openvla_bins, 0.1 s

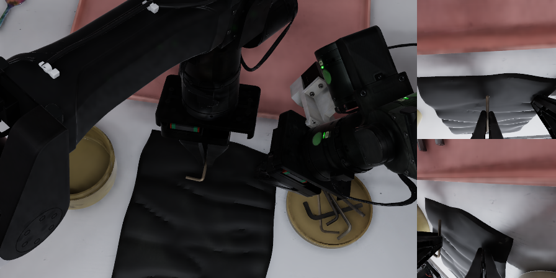R 66 39 744, -59 25 76, 78 40 48, 0. L -2 18 732, -3 66 75, 99 14 -9, 2. Camera 701, 3 -44 -90

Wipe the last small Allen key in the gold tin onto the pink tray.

127 128 128 128 128 128 0 128 130 131 128 128 128 0
